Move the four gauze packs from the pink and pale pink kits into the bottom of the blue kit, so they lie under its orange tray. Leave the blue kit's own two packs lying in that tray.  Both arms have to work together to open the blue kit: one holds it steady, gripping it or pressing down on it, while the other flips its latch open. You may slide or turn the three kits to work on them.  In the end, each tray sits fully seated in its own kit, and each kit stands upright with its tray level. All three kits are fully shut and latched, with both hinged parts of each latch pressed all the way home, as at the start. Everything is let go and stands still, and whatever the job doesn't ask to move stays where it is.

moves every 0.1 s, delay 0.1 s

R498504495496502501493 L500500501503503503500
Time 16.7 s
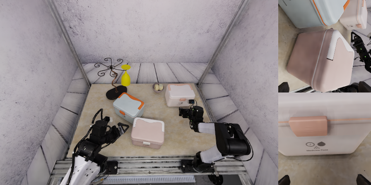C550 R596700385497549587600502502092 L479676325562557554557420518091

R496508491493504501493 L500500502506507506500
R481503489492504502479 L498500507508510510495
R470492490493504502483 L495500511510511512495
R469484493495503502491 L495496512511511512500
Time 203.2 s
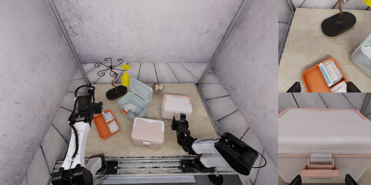C550 R575693360513522597599497488061 L430662363492565575599499511060

R495495510502497502500
R494495508502497502500
R494495506501497502495
R494496506501497502495
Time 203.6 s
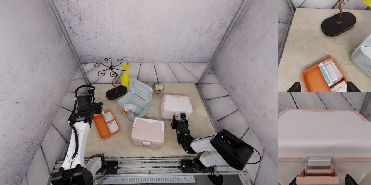C550 R575692361512520597599497488059 L430662363492565575599499511060

R494497506501497502494
R495497506501498502494
R495497505501498502494
R497499503500499501494
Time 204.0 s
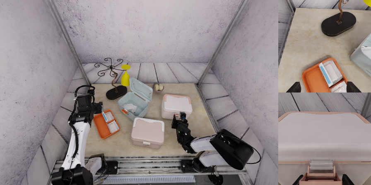C550 R574691363511520597599499489051 L430662363492565575599499511060

R498501501500499500494
R500502500499500500494
R500502500499500500494
R500501499500500500494
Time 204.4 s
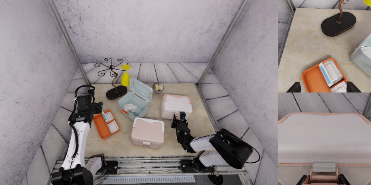C550 R574692363510520598599499490043 L430662363492565575599499511060

R500501499500500500494
R500501499500500500495
R500501499500500500495
R502513495492499498507
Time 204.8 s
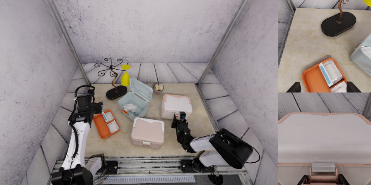C550 R574692363510520598599499490043 L430662363492565575599499511060

R504526491484499495500
R504528489477499496500
R505529486471499496500
R504526486468499498500
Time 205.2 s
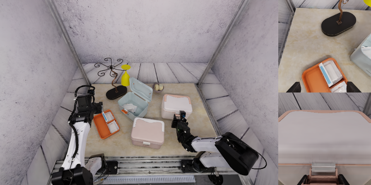C550 R574692363510531594599499490043 L430662363492565575599499511060

R504522486468499499500
R503519485468499500500
R503517485469499501500
R502515484469498501500
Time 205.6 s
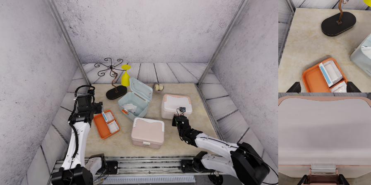C550 R574691363509553584599499490043 L430662363492565575599499511060

R501512484470498502500
R501511484470498502500
R501510484471498502500
R500509484471498502500
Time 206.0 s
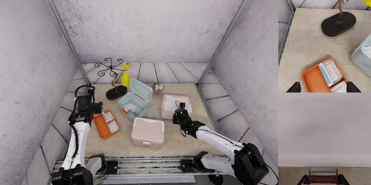C550 R574691363507570571600500490043 L430662363492565575599499511060

R500507484472499502500
R500507484472499502500
R501506484473499502500
R501504484473499502500
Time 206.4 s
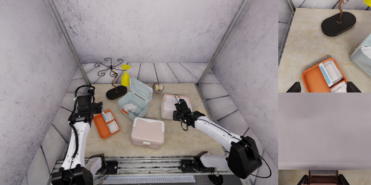C550 R573691363506585553599500490043 L430662363492565575599499511060

R501503484473498502500
R502502483474498502500
R502501483474498502500
R502500485475499502500
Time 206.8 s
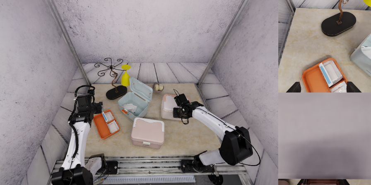C550 R573691363503594533599500489043 L430662363492565575599499511060

R502498487475499503500
R502498491480499502500
R502497495486499501500
R502497496490499501500
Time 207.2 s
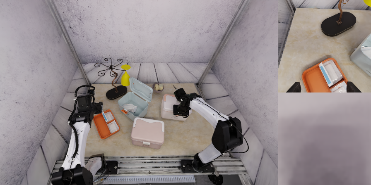C550 R573691364501599515599500489043 L430662363492565575599499511060

R502497495494499500500
R502497494496499500500
R502498496
R502498497498499500500
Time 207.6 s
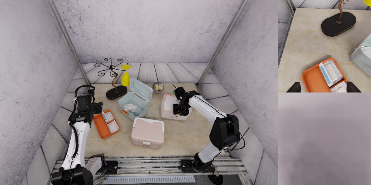C550 R573691364501599512599500489043 L430662363492565575599499511060

R503501498499499499500
R503504499
R503504499
R503506498
R503508497
R503508497
R503507497
R503505496
R503504496
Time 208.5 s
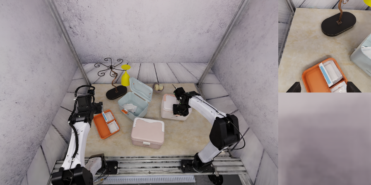C550 R573692364501599513599500489043 L430662363492565575599499511060

R503504496
R503504496
R503503495
R503503495
R502503495
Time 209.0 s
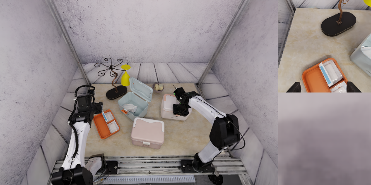C550 R573692364501599513599500489043 L430662363492565575599499511060

R502502495
R502502500501500499500
R502501505505501499500
R502501509511501498500
R501501512516501498500
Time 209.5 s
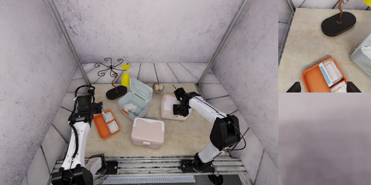C550 R574692365501599516599501490043 L430662363492565575599499511060

R501500512519501497500
R500499513520502497500
R500498513520502497500
R500497514521503497500
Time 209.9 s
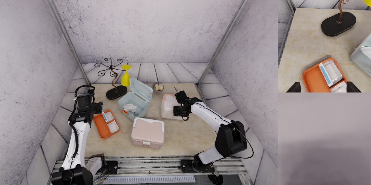C550 R574693366502594533600501491043 L430662363492565575599499511060

R501497514521503497500
R501496514522503497500
R500496513521503497500
R500497511521503497500
